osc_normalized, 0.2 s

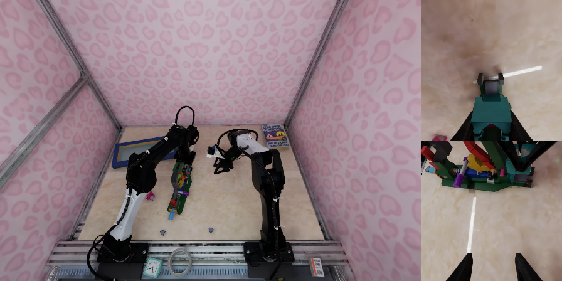R 361 -93 87, -24 66 -71, 96 5 -27, 49. L 397 64 65, -9 -1 -100, -24 -97 3, 36. Camera -114 -80 884, 64 1 -77, 0 -100 -2

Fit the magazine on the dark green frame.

[0.000, 0.000, 0.000, 0.000, 0.000, 0.000, -0.03, 0.000, 0.003, -0.003, 0.000, 0.000, 0.000, 1.00]
